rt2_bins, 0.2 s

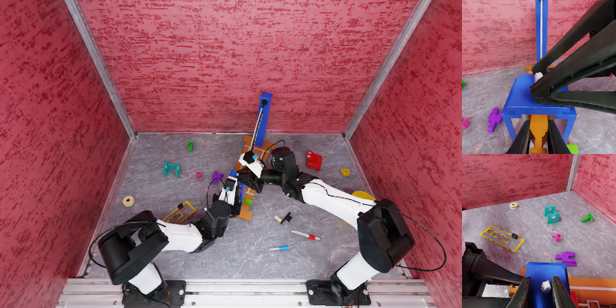R 340 23 205, 30 87 -40, 95 -33 0, 20. L 318 41 159, 93 -34 -16, -35 -94 -1, 15. Camera -127 61 893, 64 -1 -77, 0 -100 1

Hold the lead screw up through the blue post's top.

0 128 128 128 128 128 128 198 128 128 128 128 129 128 255
